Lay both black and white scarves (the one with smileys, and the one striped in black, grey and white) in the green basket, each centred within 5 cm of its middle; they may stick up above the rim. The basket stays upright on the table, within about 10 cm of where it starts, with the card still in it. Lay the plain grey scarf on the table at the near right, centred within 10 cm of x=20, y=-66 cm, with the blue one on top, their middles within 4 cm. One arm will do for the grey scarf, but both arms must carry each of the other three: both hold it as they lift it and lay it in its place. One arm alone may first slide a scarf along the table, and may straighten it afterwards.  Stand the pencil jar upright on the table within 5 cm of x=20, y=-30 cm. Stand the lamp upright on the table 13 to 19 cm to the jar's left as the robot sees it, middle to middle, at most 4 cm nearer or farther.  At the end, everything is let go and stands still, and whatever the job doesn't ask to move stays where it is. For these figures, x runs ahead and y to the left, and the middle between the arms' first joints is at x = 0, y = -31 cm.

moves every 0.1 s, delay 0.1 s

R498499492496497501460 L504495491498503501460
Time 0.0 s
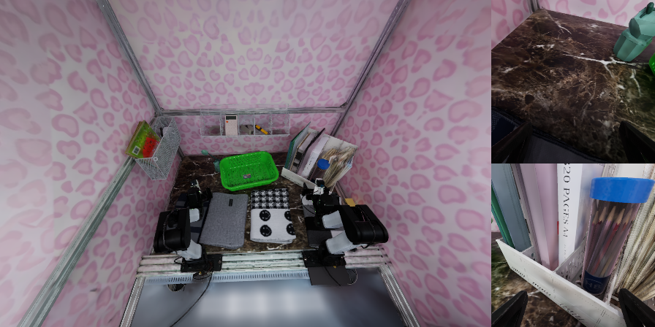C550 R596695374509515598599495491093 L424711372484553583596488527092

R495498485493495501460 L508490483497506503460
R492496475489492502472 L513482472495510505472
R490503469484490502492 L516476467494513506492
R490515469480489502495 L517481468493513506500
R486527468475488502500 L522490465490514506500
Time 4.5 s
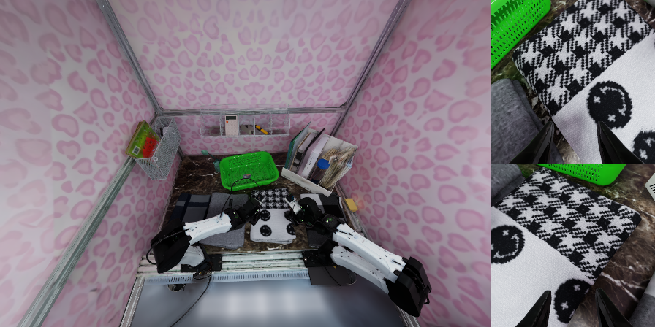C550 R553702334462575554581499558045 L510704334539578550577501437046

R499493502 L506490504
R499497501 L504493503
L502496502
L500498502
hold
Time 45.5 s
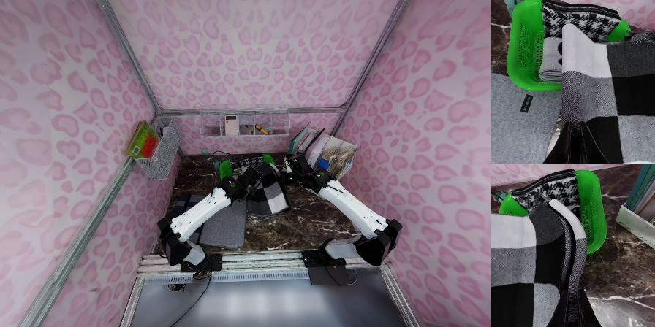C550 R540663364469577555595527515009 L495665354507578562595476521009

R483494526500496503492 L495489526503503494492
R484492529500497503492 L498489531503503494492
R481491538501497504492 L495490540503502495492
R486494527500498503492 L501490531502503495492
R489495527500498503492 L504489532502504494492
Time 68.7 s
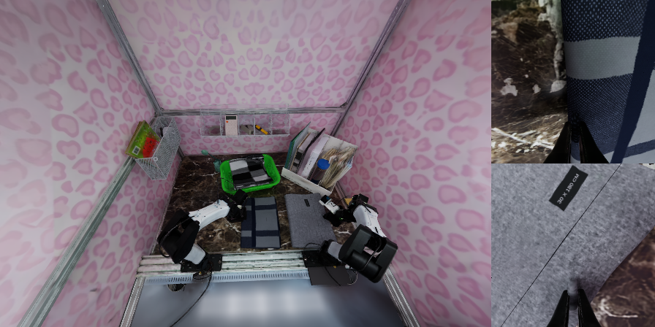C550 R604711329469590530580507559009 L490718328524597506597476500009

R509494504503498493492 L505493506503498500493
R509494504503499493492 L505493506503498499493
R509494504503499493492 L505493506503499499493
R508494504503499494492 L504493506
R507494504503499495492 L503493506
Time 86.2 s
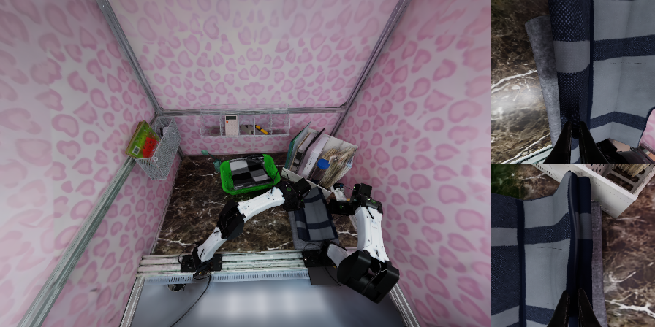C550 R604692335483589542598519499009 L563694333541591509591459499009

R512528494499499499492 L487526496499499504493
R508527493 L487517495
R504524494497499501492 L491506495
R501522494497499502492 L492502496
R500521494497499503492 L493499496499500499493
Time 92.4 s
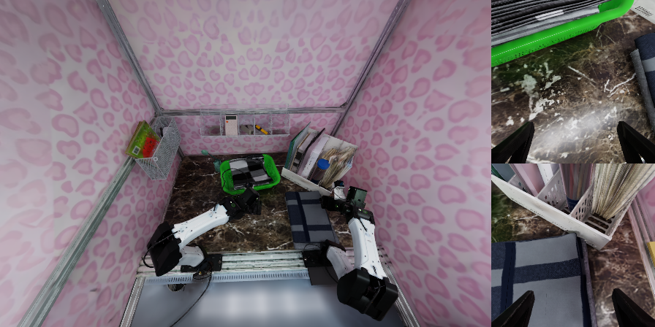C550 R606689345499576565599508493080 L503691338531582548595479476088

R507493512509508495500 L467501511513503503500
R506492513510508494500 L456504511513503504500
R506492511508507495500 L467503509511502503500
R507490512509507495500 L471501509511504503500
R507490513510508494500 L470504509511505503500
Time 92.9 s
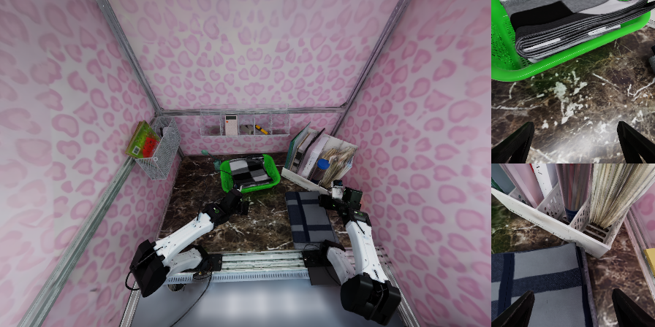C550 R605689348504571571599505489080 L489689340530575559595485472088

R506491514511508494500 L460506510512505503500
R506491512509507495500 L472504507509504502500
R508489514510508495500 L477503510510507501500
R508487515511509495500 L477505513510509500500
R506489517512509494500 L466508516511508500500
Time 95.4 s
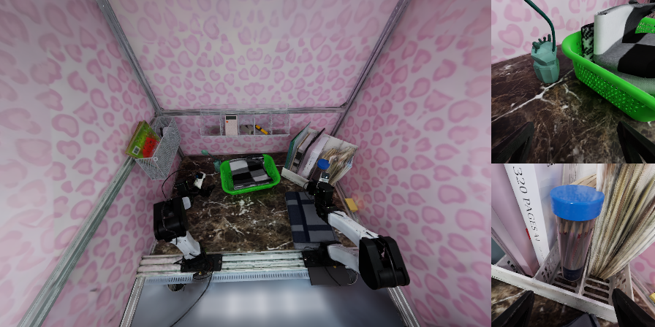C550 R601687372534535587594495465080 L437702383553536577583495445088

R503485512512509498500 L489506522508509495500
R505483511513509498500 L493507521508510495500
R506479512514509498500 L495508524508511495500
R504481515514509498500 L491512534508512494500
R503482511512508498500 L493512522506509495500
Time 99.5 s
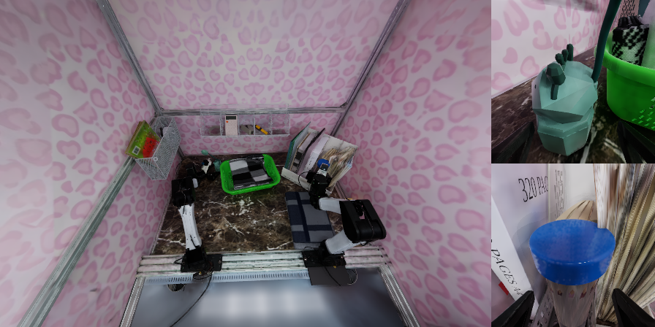C550 R608685389547519586588498452080 L445715419579516559560496420088

R505497512 L504499514501497501500
R505497511 L503500513501497501500
R505497511 L506500512
R505497511 L507500511
R505497510 L506500512
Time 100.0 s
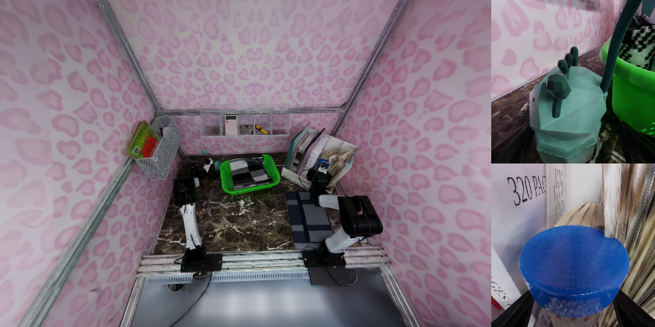C550 R610686393547518586588498452080 L446715422579516559560496420088

R503497507 L503500510
R502497505 L500499509
R501497503 L498499507
R501497503 L497499507
R501497503 L497499506
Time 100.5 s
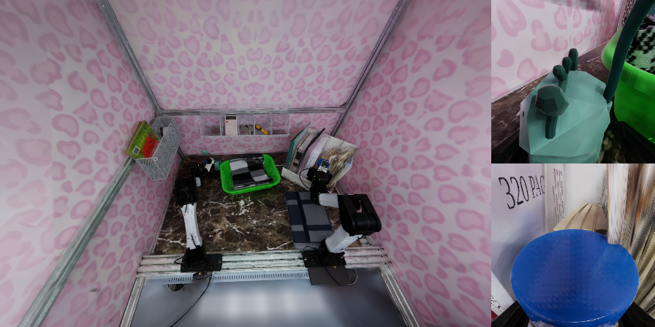C550 R611686395547518586588498452080 L448715423579516559560496420088

R501497503 L497499506
R500498502 L498499505
R500498502 L499499503
hold
hold
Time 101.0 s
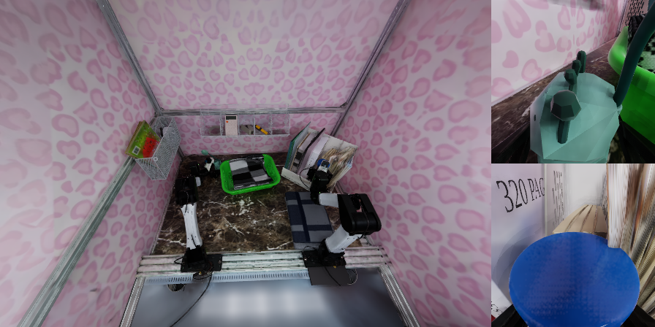C550 R611685395547517586588498453080 L447715425578517561562498422088

R499499500500499500494 L500500500500500500494
R499499500500499501494 L501500500500501500494
R499500500500499501488 L501500500500501500488
R497500501500499501488 L501500500500501500488
R497500501500499500488 L501501499499501500488
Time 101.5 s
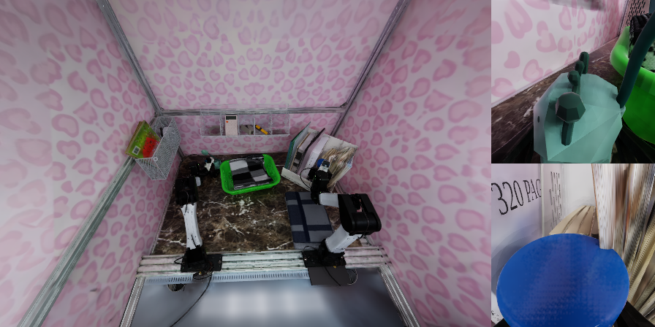C550 R612685395548517586588498452069 L447715425577517561562498422076

R496500501500499501488 L501501498499501500488
R496500501500499501494 L501501498499501500488
R496500501500498500488 L501501499499501500488
R495500502499497500494 L501501499500501500488
R495500502499497500494 L501501498500501500494
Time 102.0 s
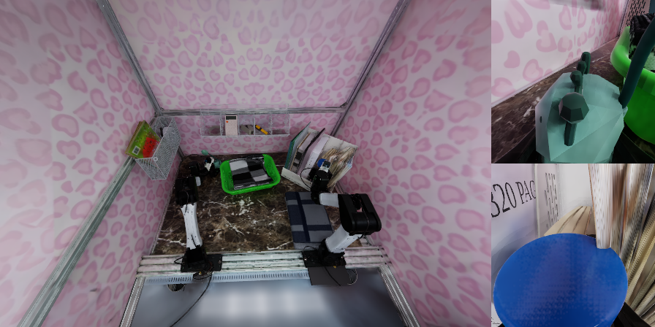C550 R613685395549517585587499450065 L447715425577517561562497422062

R495500502499497500494 L501501498500500500494
R495500502499497500504 L501501498500500500494
R494500502499497500500 L501501498500500500504
R495500502499497500500
R495500502499497500500
R495501502499497500500
R495500502499497500500
R495501502499497500500
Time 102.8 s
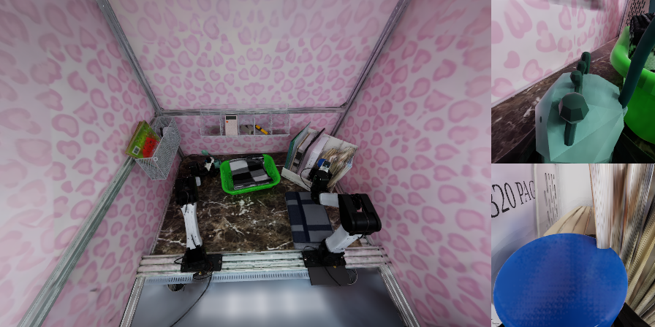C550 R613685395549517585587499450065 L447715425577517561562498422062

R495501502499497500500
R494501502499497500500
R495500502499497500500
R495500502499497500514
R494501502499497500509
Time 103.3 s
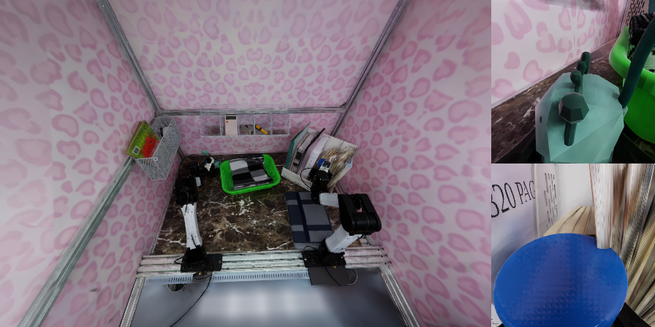C550 R613685395549517586587499451067 L447715425577516561562499422062

R496500501
hold
hold
hold
hold
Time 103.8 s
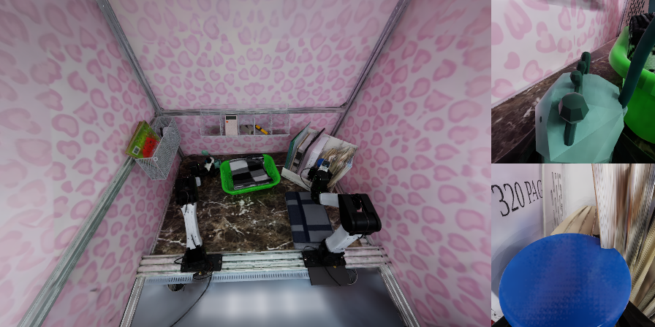C550 R612685396546517587588499453074 L447715425577516561562499422062

R500500499500504499500
R500500498500507500500
R501499498500512500500
R502500498500516500500
R503501499501517500500
R505504498501516501500
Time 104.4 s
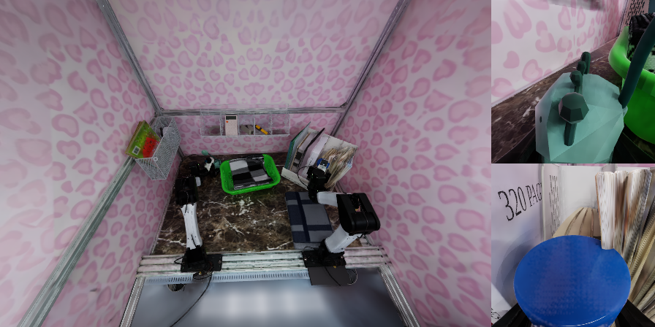C550 R611684395555517582583497445074 L447715425577517561562498422062

R505505498501512501500
R508507495500509501500
R508507496500507501500
R507507497500505501500
R506507497500504501500
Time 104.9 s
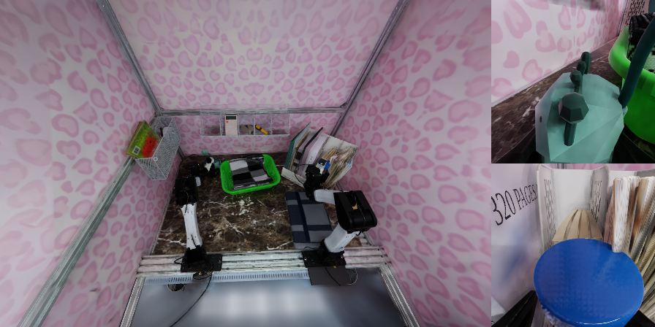C550 R610683396561516577579498438074 L447715425577517561562498422062

R504506498499503501500
R504503498
R503502499
R502501500
hold
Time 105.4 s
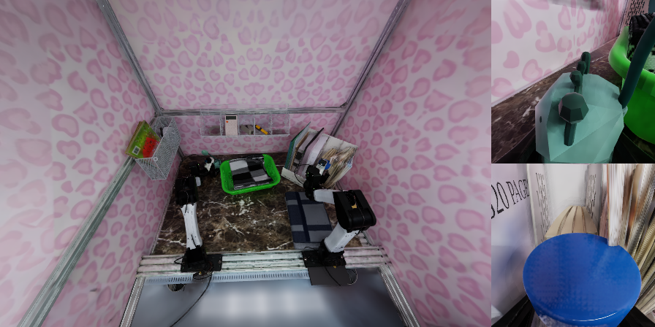C550 R611685395563517576577498436074 L447715425577517561562498422062

hold
R501500500500500499494
R500500500500500500494
R500500500500500500488
R500499500500500500488
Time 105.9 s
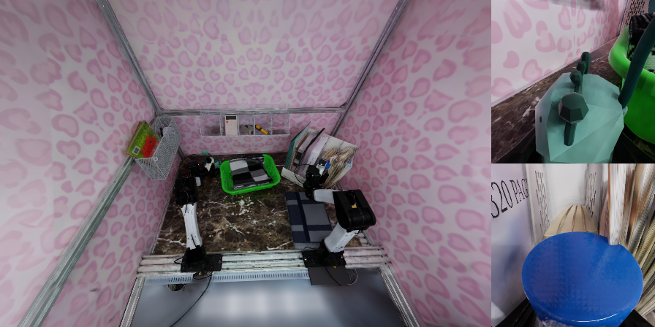C550 R611685395563518575577498436066 L447715425577517561562498422062

R500499500500500500488
R499500500500499500488
R499500500500499500488
R499500500500499500494
R499500500500499500494
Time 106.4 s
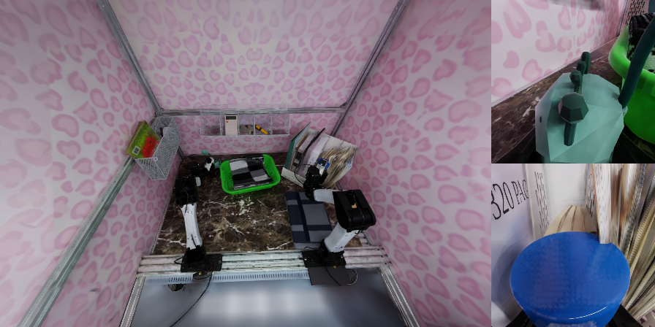C550 R612685395564517575576498436056 L447715425577517561562498422062

R499500500500499500494
R499500500500499500504
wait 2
R499493498 L499496500
R498487496 L498492499
R498480494 L497489498
R499473493 L495487497
R499458493502500499500 L490486495
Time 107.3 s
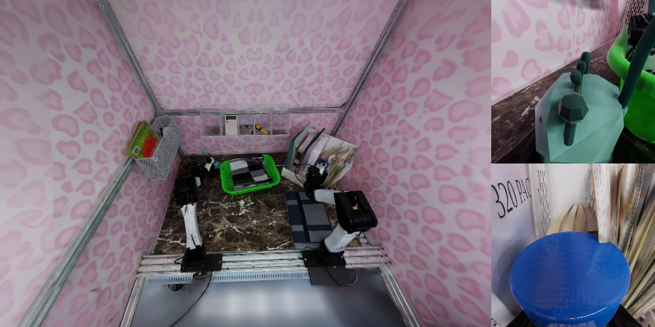C550 R611685395562520576578497437056 L448715424577518561562497422062

R500445493504500499500 L485485493
R502444495505501498500 L486484493
R502442495506501498500 L482484494503500500500
R502447496505501498500 L481483495504500501500
R501451496504501499500 L480482496505499501500
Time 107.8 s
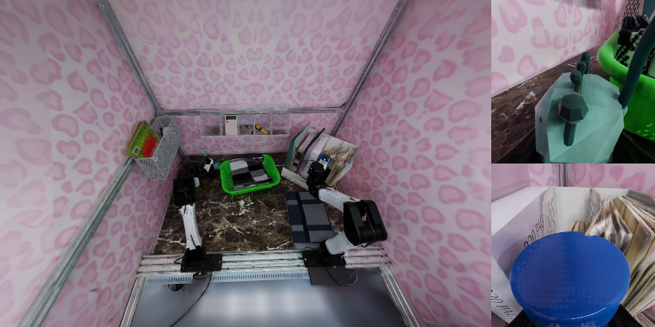C550 R609673393559521578580497440056 L447715420579519559561493421062

R502452496505501498500 L481482498505499501500
R502459495505501498500 L483482500506499502500
R502462495506501498500 L485481501506499502500
R503463496506501499500 L485481502506498502500
R503461496506502499500 L485481502506498502500
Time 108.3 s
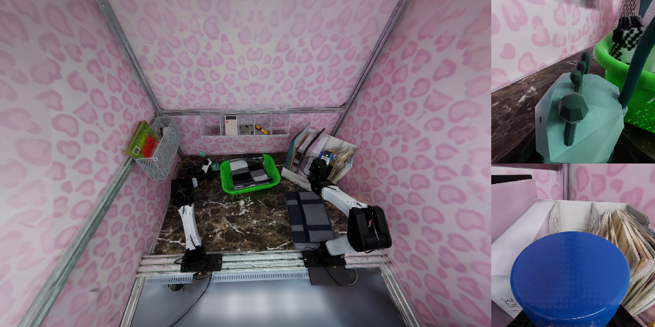C550 R608667393557523579582495443056 L444715418579519558560492421062

R504459495507503498500 L485480502507498502500
R504459495508503498500 L484480503507498502500
R504459495508503498500 L484480503507498502500
R504459495508503499500 L484480503507498502500
R504459495509503499500 L485480503507498502500
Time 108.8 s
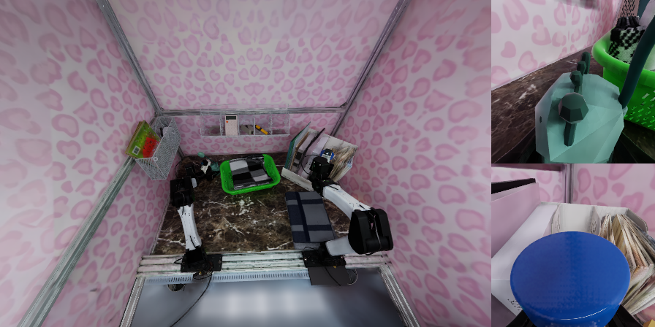C550 R608664393556525579582493444056 L443715417579519558560491420062

R504461496510503499500 L486480504507498502500
R504464496511503499500 L487480505508498502500
R504465497511503499500 L488480506508498502500
R504465497511503500500 L488480506508498502500
R504465497511503500500 L489480506507498502500
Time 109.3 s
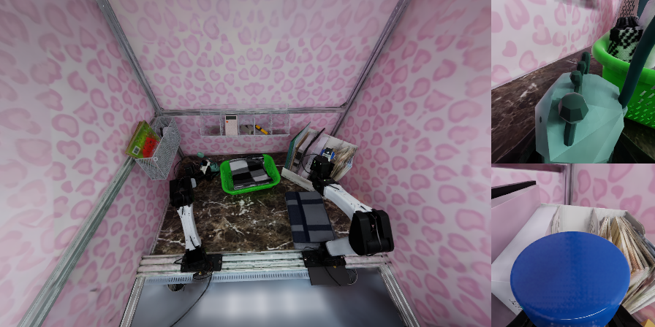C550 R608662392556525579582493444056 L442715416579519558560491421062

R504467497510503500500 L492480506507499502500
R503475498508503500500 L498481506507500502500
R502487500505502500500 L502482505507501502500
R501498501 L503485505506501502500
R499503501 L502490504505501502500
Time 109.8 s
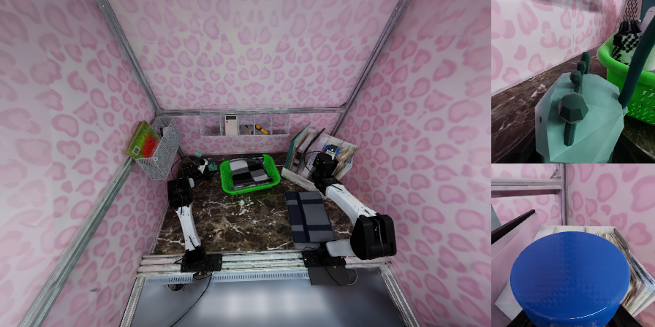C550 R609653391558517579581498441056 L439712417578518560562494422062

R499504501 L501494503503501501500
R499505501 L500497502
R499504501 L501499501
R499504501
R499504501
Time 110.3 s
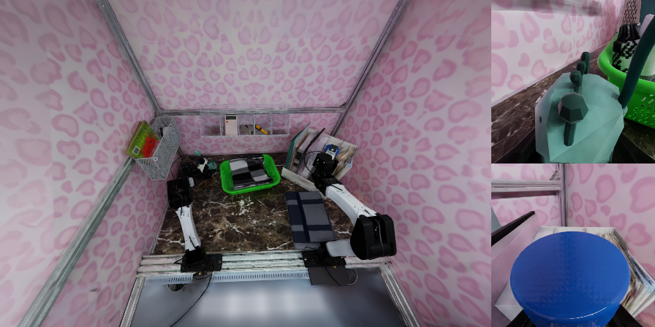C550 R610653391559517579580499441056 L438710418578517561562497422062

R499504501
R499504501
R499504501
R499504501
R499504501
R499504501
R499504501
R499504501
R499503501
R499502500
hold
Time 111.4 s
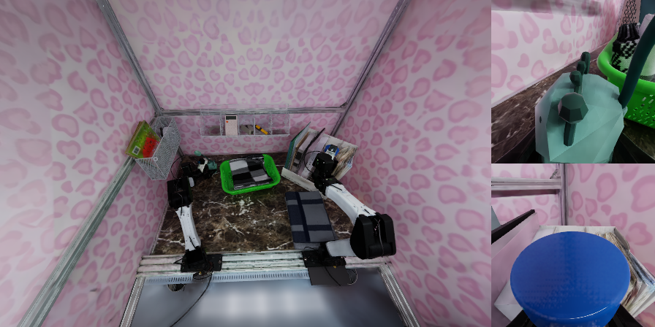C550 R609653392558517579581498441056 L439710418578517561562497422062

hold
R494501494500496500500 L499500488
R488501488500493500500 L499500475500499500500
R482501480500489500500 L499499461
R479493475502487500500 L498495454
R479488474503487500500 L494490455503498501500
R478490475502486500500 L492490455504498501500
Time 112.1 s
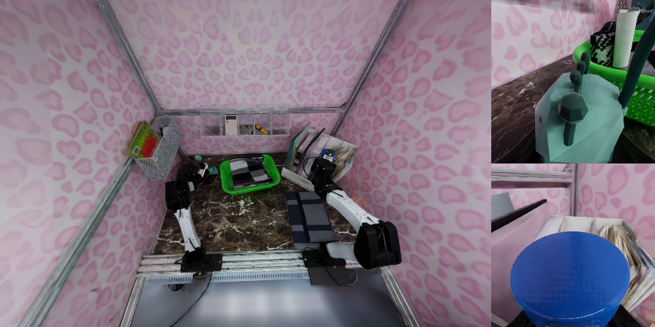C550 R604656386550519585586498450056 L441711406578518560562494422062

R477495476500486499500 L494492454503498501500
R477501475498485499500 L495495453
R484502482498489499500 L497496466
R484502482498489499500 L497497466502499500500
R482502481498489499500 L497498462
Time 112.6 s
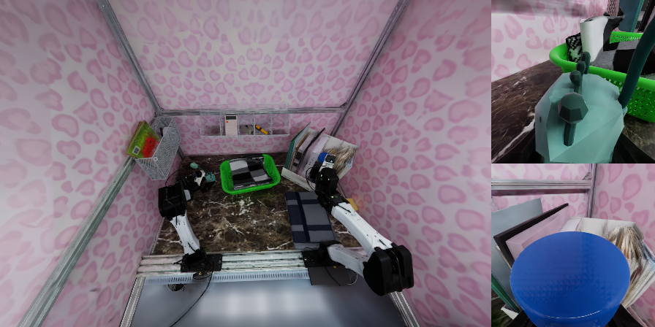C550 R596653378535516592594500465056 L439707391576517562564497423062

R478503476498487499500 L498500452
R484502481499490499500 L497499464
R483502481499489499500 L498498464501499500500
R481504480498488499500 L501500460
R476505476497486499500 L502502450
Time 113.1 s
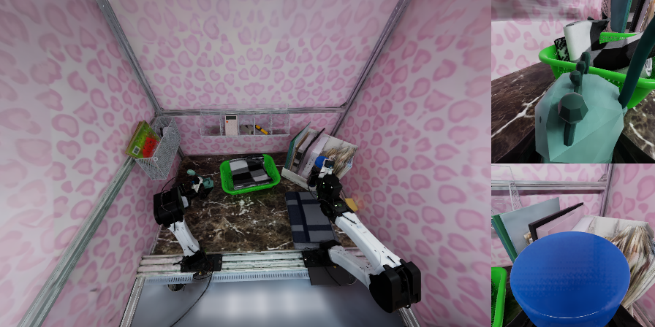C550 R590653370522516596597500477056 L439706378575517564565499424062

R482503481498489499500 L502502462
R479503481498488499500 L505503462498502499500
R474507479498487499500 L510506458497503498500
R468509475497484498500 L513508448495504497500
R464508473498483499500 L518508448495506496500
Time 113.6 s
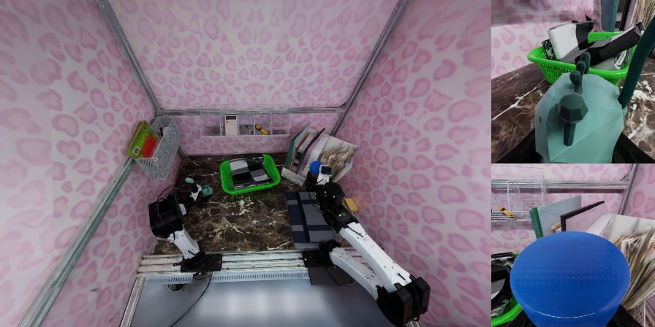C550 R580653362505516599600500495056 L440704364574517565565503424062

R464507474498484499500 L522508450495508496500
R464509475498484498500 L527510450494509495500
R464510477498485498500 L530510452493509494500
R466511479498487498500 L533509453493510493500
R466510480498488498500 L536508455493511493500
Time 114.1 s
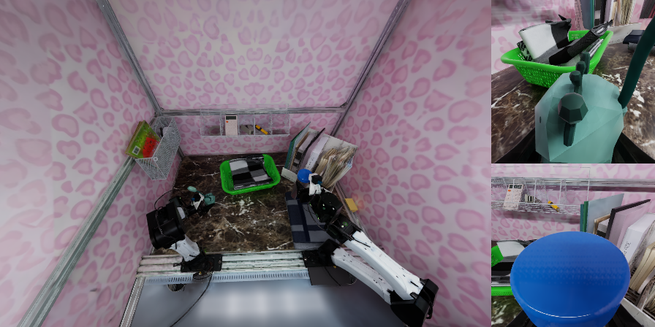C550 R563655351479516596598500521056 L446704351579519558558506419062

R479507487499493499500 L528505465494508493500
R480506488500494499500 L531504467494509493500
R477506488500493500500 L532503468494509493500
R468504485500490500500 L537503467494511493500
R477500489501493502500 L528502472493508493500
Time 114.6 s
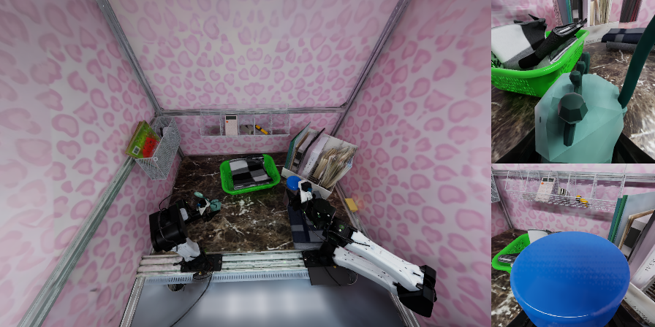C550 R550658344463518591592498538056 L456706342586520548548506412062

R477499491501493502500 L526502474493508493500
R474499490502493503500 L527502474493508493500
R465499486502490503500 L533503469492510493500
R474499490501492503500 L526502473492508493500
R476501492501493503500 L521502478492506494500
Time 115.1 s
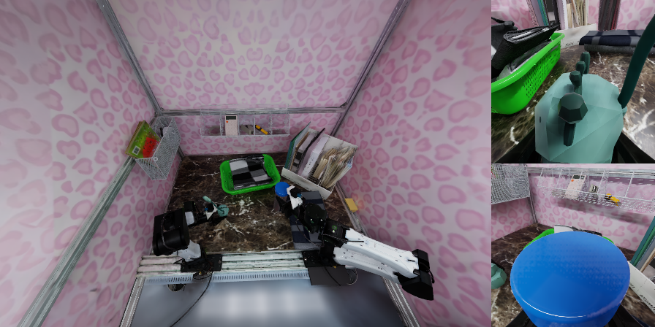C550 R536660337448520583585497553056 L467707334591519536535506407062

R473504491501493504500 L520503480492506495500
R465505487502490505500 L525505475492508495500
R474502491502493505500 L519504480492506495500
R478507495502496505500 L512506485492503496500
R479511496502497506500 L508507488492502497500
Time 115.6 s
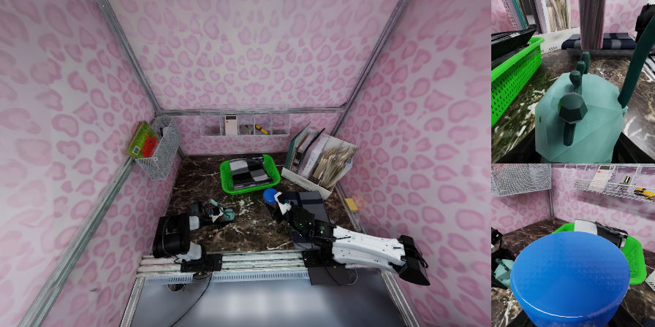C550 R524666333439522576578495563056 L475707329595518526526505404062

R474515495502496506500 L508509487492502497500
R476521497501498505500 L506513487491501497500
R480517499502499506500 L503515488490500497500
R484511501503501508500 L501514489491500498500
R489502502503502509500 L501511490492500498500
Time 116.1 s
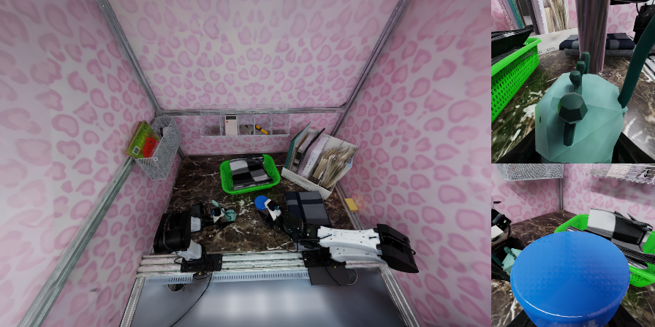C550 R515679330435524572573494568056 L477708329595517525525506403062

R493498503503502509500 L501512490492500498500
R496497503502503509500 L501514490492500498500
R498500503502503507500 L502514489491500498500
R499501502501502505500 L502512488492500498500
R501501502501502505500 L502512488492500498500
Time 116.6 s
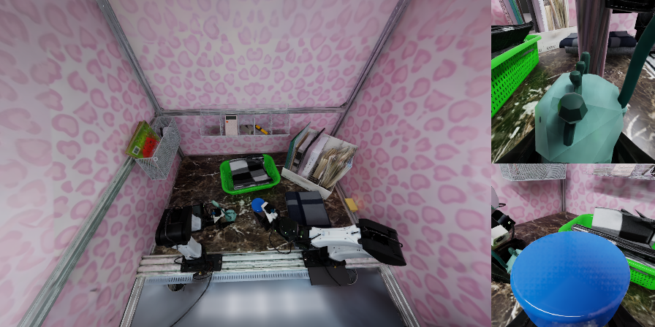C550 R511684329434521572573496569056 L477710329595517525525506403062

R502500503501502505500 L501513488491500498500
R502502503501502504500 L502515487491500498500
R502504502500502503500 L502514487491500498500
R502504502500502503500 L501514487491500498500
R503502502500502503500 L501511488491500498500
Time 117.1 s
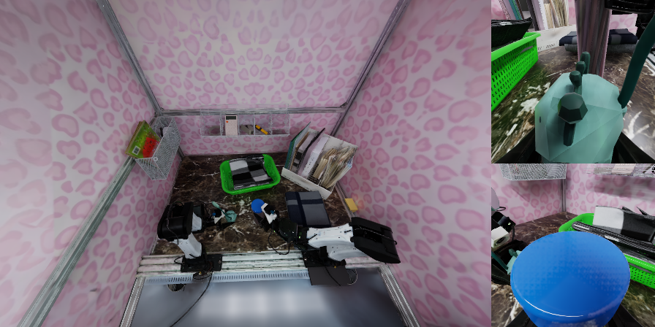C550 R511686329433519572573497568056 L477713329595517525525506403062

R503502502500502502500 L501509488491500498500
R503502502 L501508488492500498500
R503502502 L501507488492500498500
R504502502 L502507488492500498500
R504502502 L502507488492500498500
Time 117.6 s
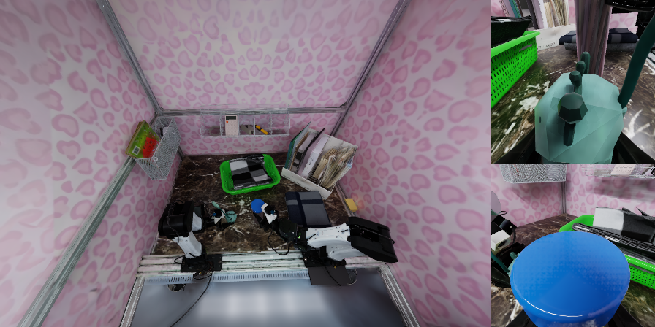C550 R511686330433518572573497568056 L477714329595517525525505403062

R504502502 L501506489492500498500
R503502502 L501503493494500498500
R502502501 L500503495495500499500
R502502501 L501503496496500500500
R501502501 L500503498
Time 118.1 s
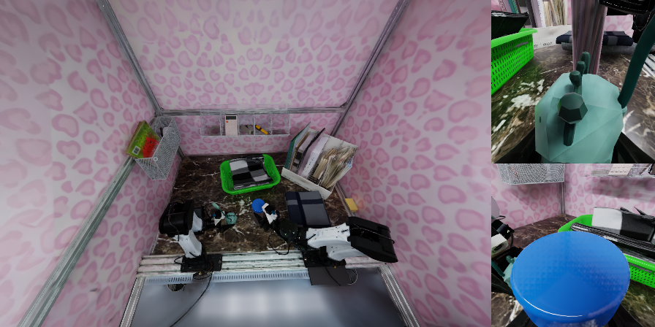C550 R511686330434517573574498568056 L478715327596516524524500403062

L500503499
L500502499
L500502500
L499502500
L499502500
L499502500
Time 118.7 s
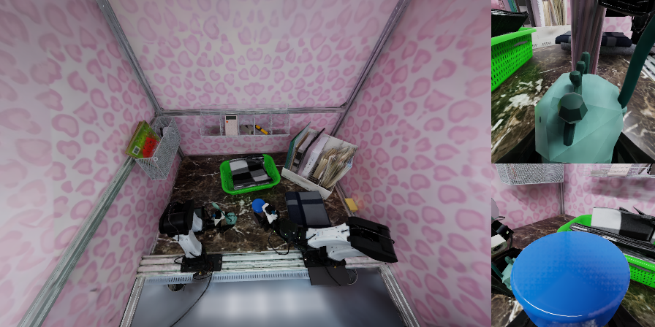C550 R511686330434517573574499567056 L478715326596515523524498403062

L500502501
L500502502
L499502502
R500501500500500499534 L499502502500499501528
R500501500500500499534 L499502502500499501528
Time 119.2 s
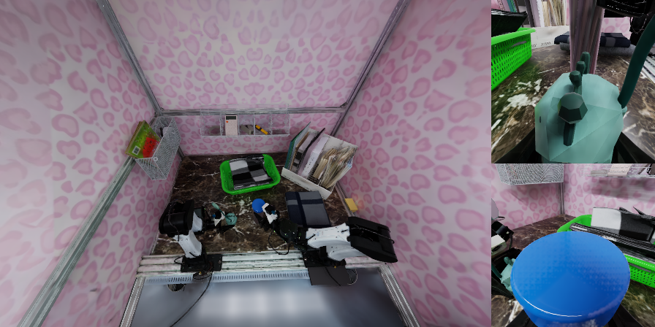C550 R511686330434517573574499567062 L478715326596516523524497403067

R500502500500500499520 L500500502501500501518
R500503499 L500498501
R500503499 L500496501
R500502500 L500496502503501498500
R500502500 L501495502504501498500
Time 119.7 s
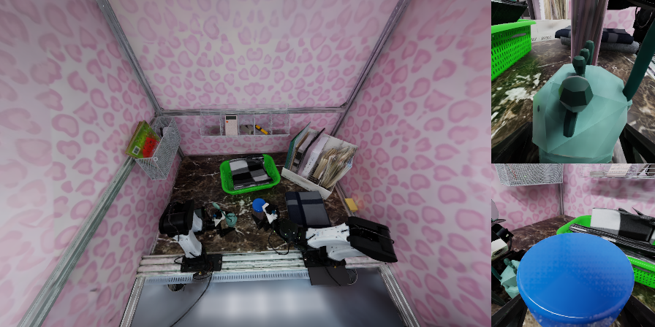C550 R511686330434516574574499567089 L478717325595519524525495403089

R500502500 L501495502504501498500
R507502492 L493494499501499501500
R513502484 L484494495498497503500
R522502474 L475492493497495506500
R525500472 L473494487495494507500
